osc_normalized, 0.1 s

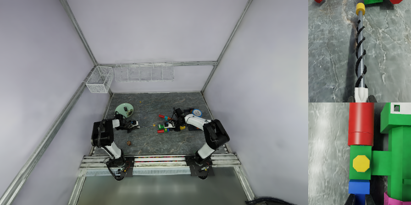R 245 -106 39, -7 49 -87, 99 12 -1, 12. L 275 201 33, 16 -82 -54, -99 -12 -11, 13. Camera -108 38 889, 62 0 -78, -2 -100 -1

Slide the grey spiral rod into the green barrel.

[0.001, 0.001, -0.004, 0.000, 0.000, 0.000, 1.00, -0.007, -0.011, -0.004, 0.001, 0.007, -0.001, 1.00]
